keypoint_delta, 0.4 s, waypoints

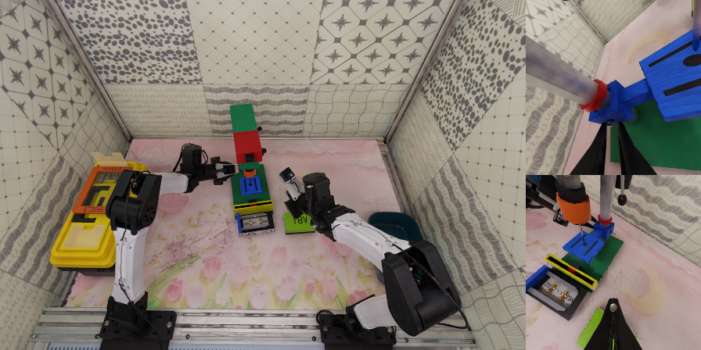R 84 739 483, -39 59 70, 79 -18 59, 2. L -102 805 639, 85 33 40, 11 64 -76, 16. Camera 883, 0 80 60, 100 0 0

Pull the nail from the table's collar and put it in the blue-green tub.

R584494481537544469525542468 L501499500502502498500496505
